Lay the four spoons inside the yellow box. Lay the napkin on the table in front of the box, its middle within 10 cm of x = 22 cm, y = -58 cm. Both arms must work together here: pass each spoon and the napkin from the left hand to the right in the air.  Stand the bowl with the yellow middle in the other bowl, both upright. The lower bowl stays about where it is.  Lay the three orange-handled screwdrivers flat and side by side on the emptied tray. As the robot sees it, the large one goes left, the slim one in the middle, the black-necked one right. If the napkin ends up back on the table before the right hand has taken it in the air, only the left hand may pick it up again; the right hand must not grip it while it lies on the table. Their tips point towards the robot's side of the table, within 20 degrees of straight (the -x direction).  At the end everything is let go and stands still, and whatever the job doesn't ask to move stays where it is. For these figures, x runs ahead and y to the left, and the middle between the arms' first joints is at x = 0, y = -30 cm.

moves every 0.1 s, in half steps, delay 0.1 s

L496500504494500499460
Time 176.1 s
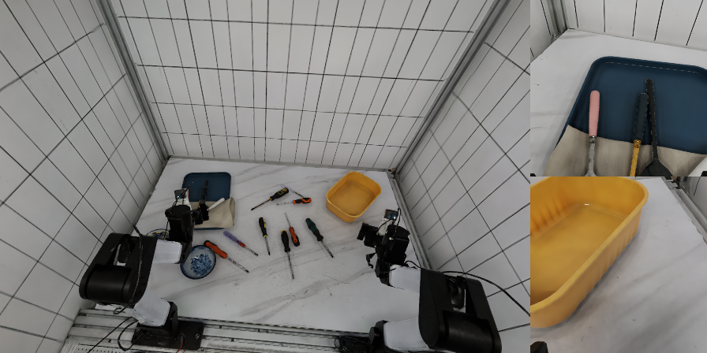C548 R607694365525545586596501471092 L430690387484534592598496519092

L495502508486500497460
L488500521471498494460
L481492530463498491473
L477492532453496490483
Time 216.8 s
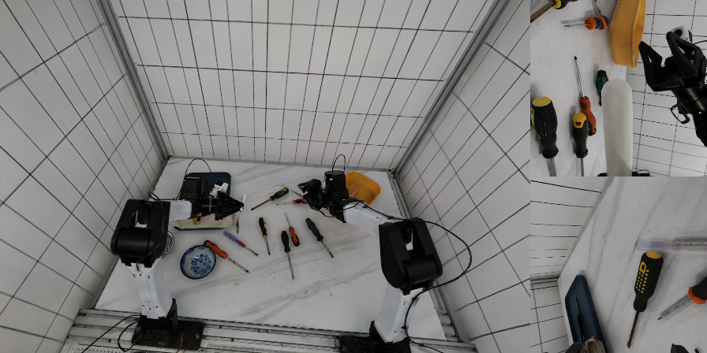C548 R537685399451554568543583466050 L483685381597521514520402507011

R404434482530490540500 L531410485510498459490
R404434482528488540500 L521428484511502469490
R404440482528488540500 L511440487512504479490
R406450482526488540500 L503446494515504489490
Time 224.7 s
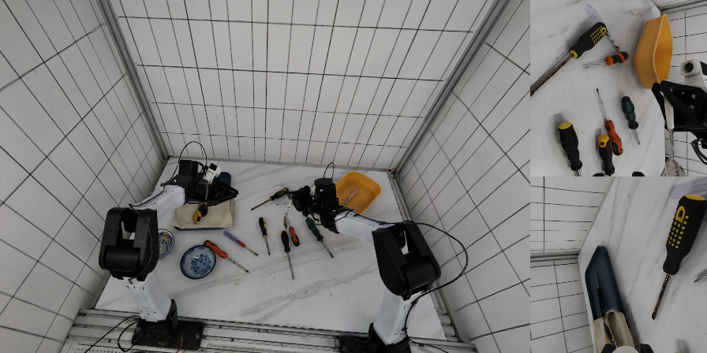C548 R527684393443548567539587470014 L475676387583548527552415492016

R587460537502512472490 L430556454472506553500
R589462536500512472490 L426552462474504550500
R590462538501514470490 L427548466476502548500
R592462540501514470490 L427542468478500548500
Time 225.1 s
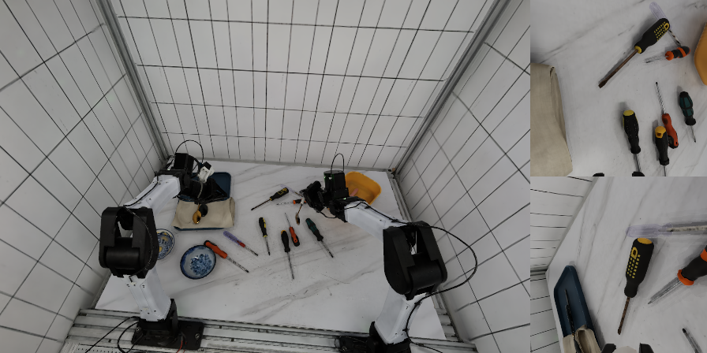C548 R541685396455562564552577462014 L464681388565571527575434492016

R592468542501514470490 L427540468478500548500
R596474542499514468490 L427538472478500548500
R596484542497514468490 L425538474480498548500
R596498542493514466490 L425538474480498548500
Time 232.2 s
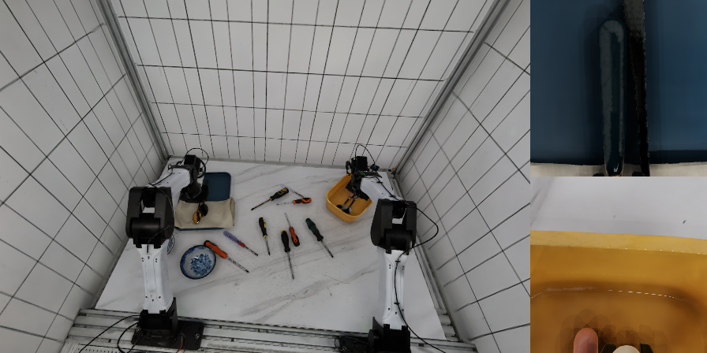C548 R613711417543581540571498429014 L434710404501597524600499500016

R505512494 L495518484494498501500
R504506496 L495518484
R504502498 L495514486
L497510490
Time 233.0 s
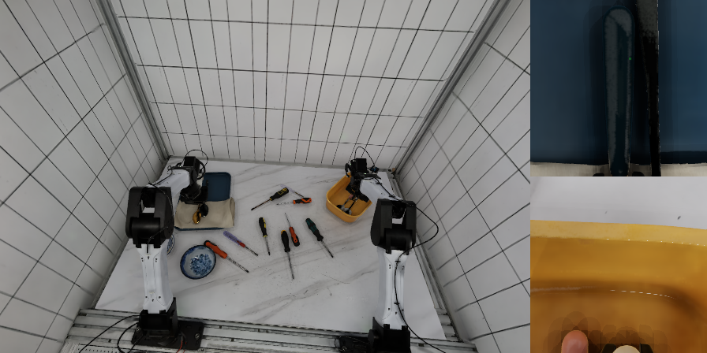C548 R613712416545580539570496429014 L433712403501597524600499501016

L499506492
L499506492
L499506494
L499506492
L499504494
L499504494
L500504496
L500504496
R500498500500500500514 L500504496498500500484
R500498500500500500513 L500504496498500500484
R500498500500500500511 L500504496498500500495
L500504496498500500495
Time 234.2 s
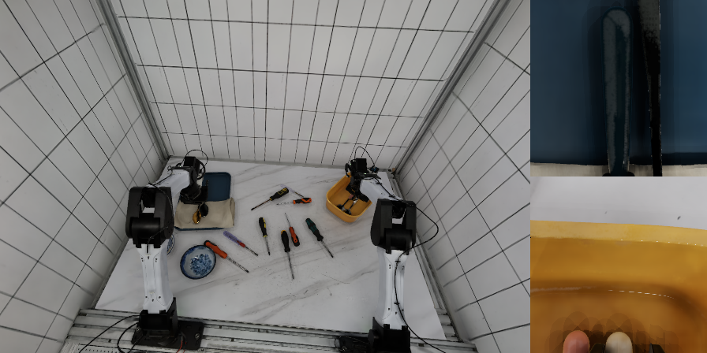C548 R613712416545580539570496429025 L433712403500597524600499501006

L500504496498500500495
L500504496
R498486500 L499492494
R498476498 L499480492
R496448496 L499454490
R496422496 L501426486
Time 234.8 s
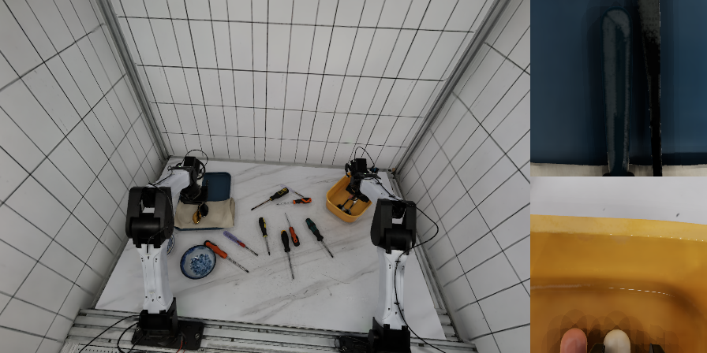C548 R613713415544581538570495429026 L433712403500597524600499501006

R494394497 L500400482
R492374499506502499500 L501376488
R490358499508500499500 L510362499511500493495
R488356495508500499500 L519352508519500486495
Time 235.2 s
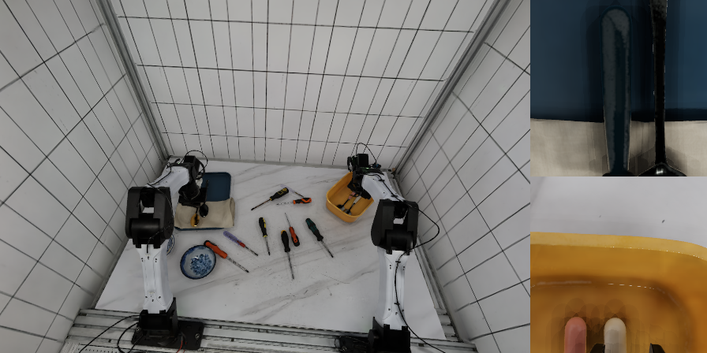C548 R613705415544582536570494428026 L433708396500599512600500501006

R481370488506498501525 L539364513523500470495
R474384482504498504525 L555382509524500456495
R454410478507494511512 L569398504521500446495
R434428478510492519500 L577406503521502440495
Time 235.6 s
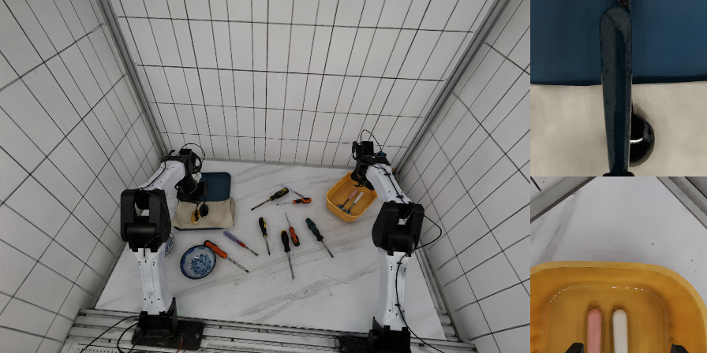C548 R612690415544581538570496428050 L436699394510599512599489503006

R414444477515488529500 L582410499521502436495
R402456478517484537500 L586408501522502434495
R396466483520484540500 L587404503524502434495
R397464491524484542500 L587398510528502433495
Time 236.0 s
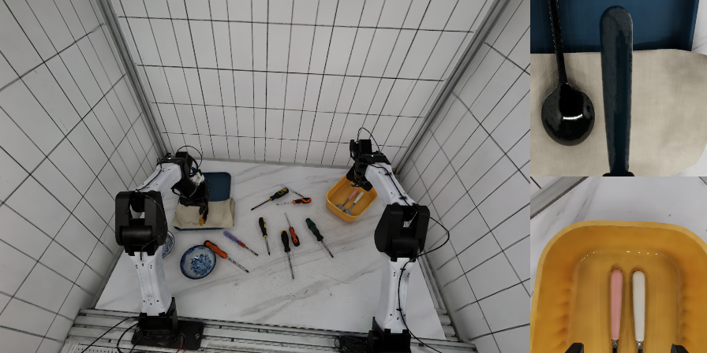C548 R601686410533585541573505431050 L446697389536593509593463507006

R396460499528484544500 L588396514528502433495
R394456499530482544500 L588394514528500431495
R392452501530482544500 L586394515530500431495
R390450502530482544500 L585392513530500431495
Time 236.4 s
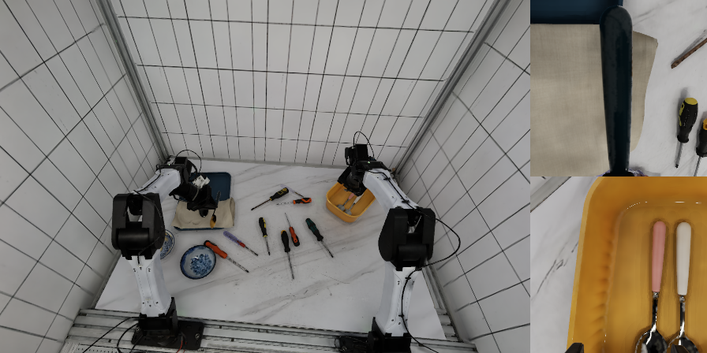C548 R588686406515586548574523436050 L456694385560580509579440511006

R390450502530482544500 L585388513532502429495
R391452497528482544500 L586384515534502429495
R391452497528482546500 L587382512534504429495
R391450497528482546500 L587378510534504429495
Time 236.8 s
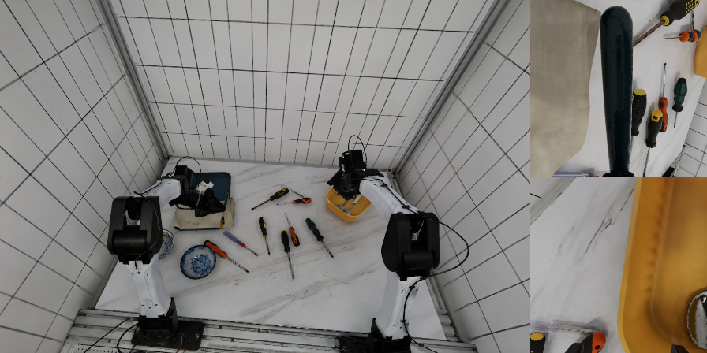C548 R574686403496583555572541444050 L465693382579560512558420517006

R391448497530482546500 L589374510536506429495
R391444497530482546500 L587370508538506426495
R391442497530482546500 L583366509540506428495
R420442503527486534500 L562368517541508444495
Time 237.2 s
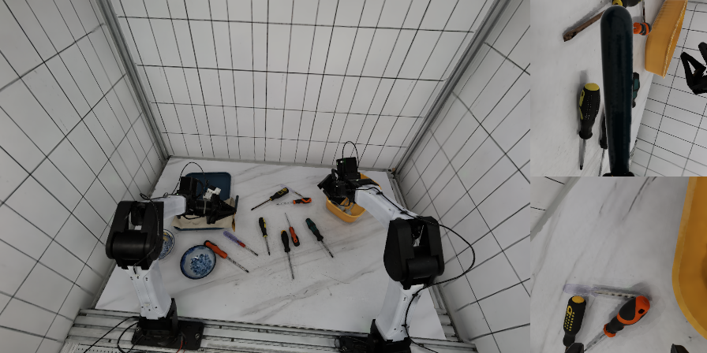C548 R560686400478577560566557451050 L476691379592537516533408522006

R420440501527486534500 L563362513543510444495
R416440499527484536500 L557368507544510448495
R403442492528482542500 L552380501542512452495
R393442489528480544500 L540400497537512465495
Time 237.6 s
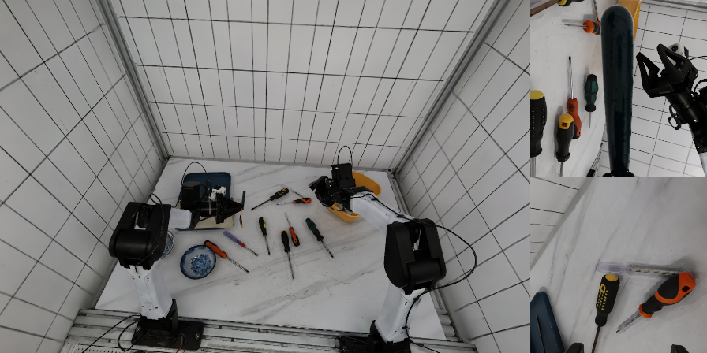C548 R549685399465569564558569457050 L483685380596517520513403519006

R391438489530480546500 L528408496536512475495
R393432489532480545500 L520408494539510483495
R395428489532480545500 L514414495539510489495
R395426489532480547500 L513428493535510491495
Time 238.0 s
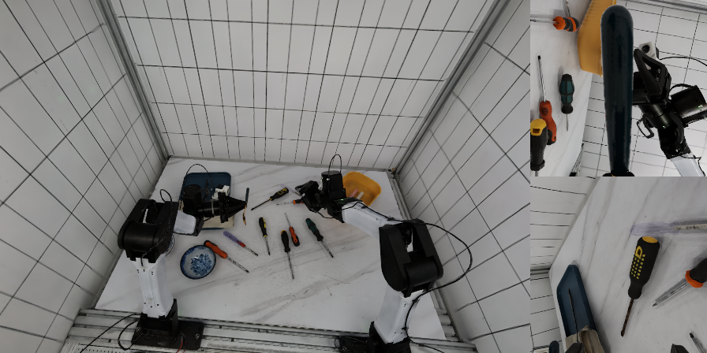C548 R535686396450557565547581465050 L486682380598507521503402518006

R397428489532480547500 L513436493532510493495
R396434487532480547500 L513440493532510495495
R398448485528480546500 L511446493530508495495
R400462485526480544500 L506450497526506496495
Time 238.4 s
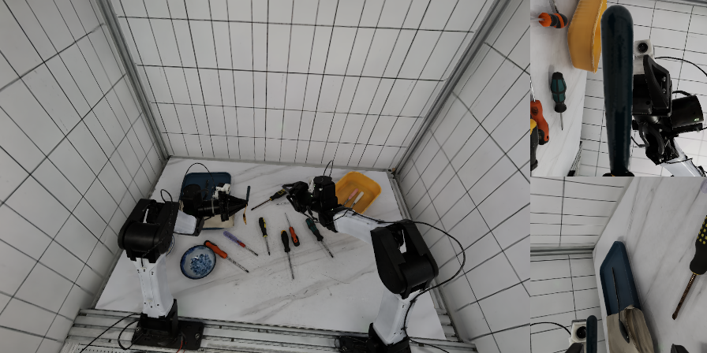C548 R521680394436538567532592478050 L487679380598504519501401514006

R408468482524482540500 L502456502522502496495
R428468484521484532500 L500464504516500499495
R441462487519486528500 L500478504510500499495
R451462488518486527500 L500492502
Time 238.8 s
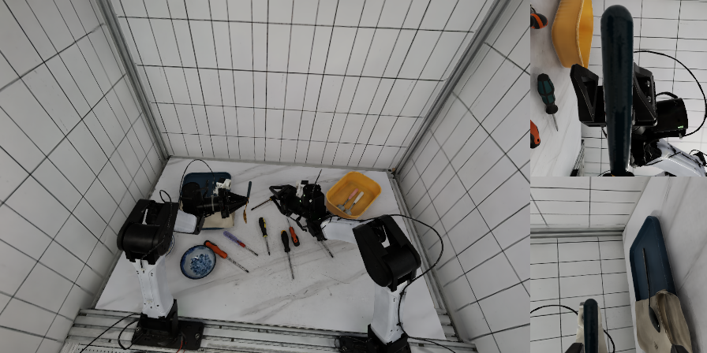C548 R508679392428523565517597486050 L487674379599501517500400504006

R453470488516488523500 L500504502
R455476486516488519500 L500510502
R461476485514488517500 L500510502
R469474491513490513500 L500510502
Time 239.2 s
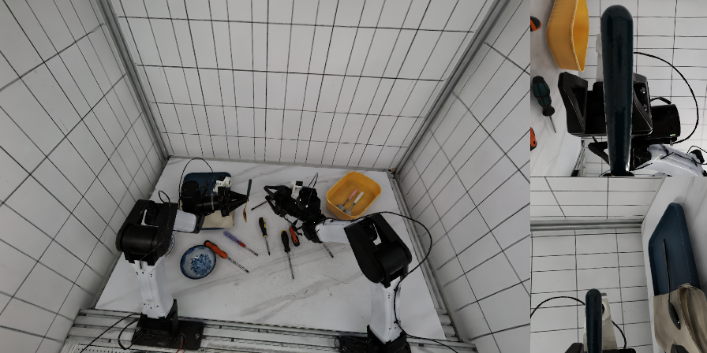C548 R503678391424514564509599490050 L487672380599500516500400502006

R473476492513490513500 L500508502
R471478490513490511500 L500508500
R467478489513490511500 L500508502
R467476489513490511500 L500508500
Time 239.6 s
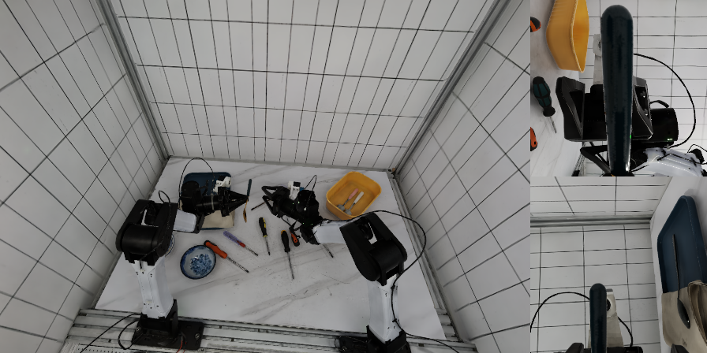C548 R501678390423509563505600491050 L487672380599500516500400501006

R473474492513490511500 L500508502
R480476496511492509500 L500508500
R484474497511492507500 L500506500
R486474497510492505500 L500506500
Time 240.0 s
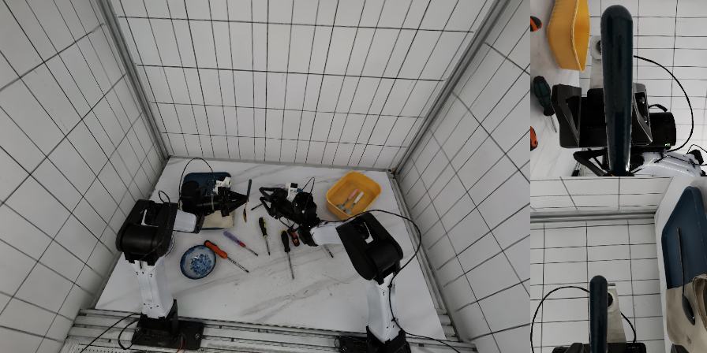C548 R499678390422507562502600492050 L487672380599500516500400502006

R484474497510492505500 L500506500
R486476497510494505500 L500506500
R488480497510494503500 L500506500
R490490495506496501500 L500504500
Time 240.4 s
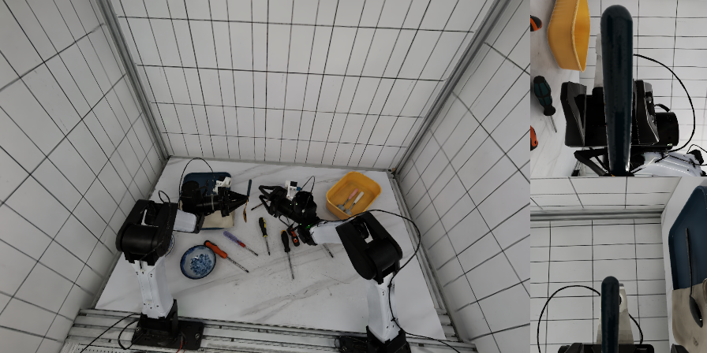C548 R498675390421504562501600495050 L487673380599500516500400502006

R494498497 L500504500
R496500498
R500502500
hold
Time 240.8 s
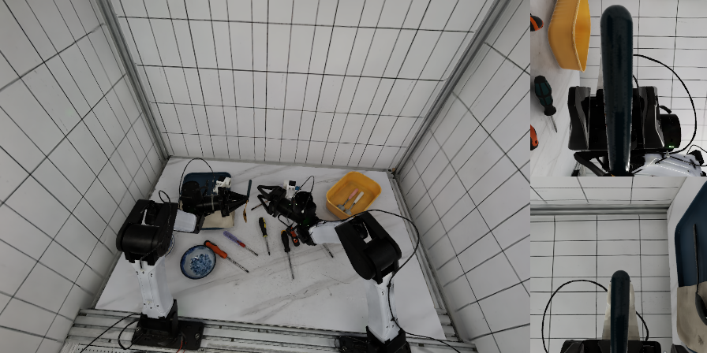C548 R497675389420502560500600497050 L487673380599500516500400502006

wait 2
L516500497
L532500493
L543500490
L541500492
L532502497
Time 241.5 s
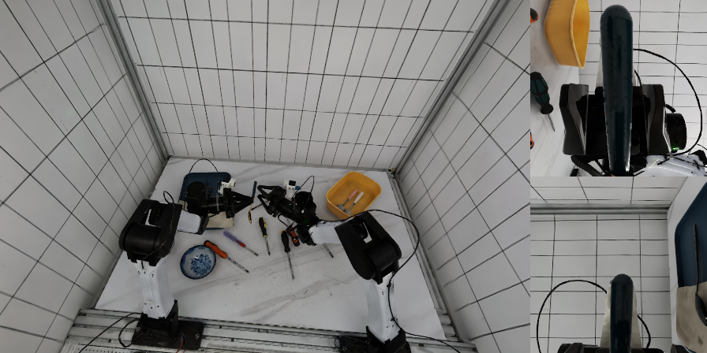C548 R497675389420502560500600497050 L493673378599501514500400503006

L524500500
L518500502
L516500501
L514500501
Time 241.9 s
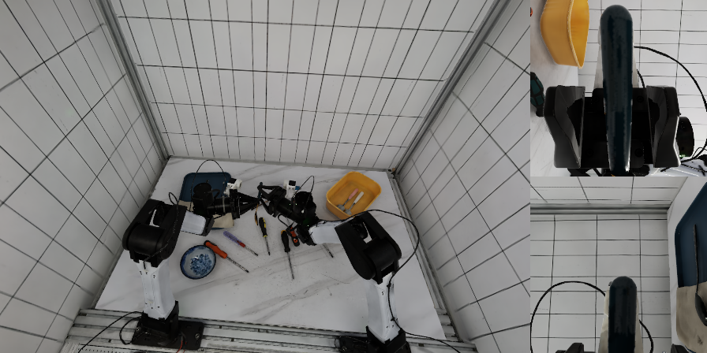C548 R497675389420502560500600497050 L498673377599501515500400503006

L514500501
L516502501
L512500501
L506500501
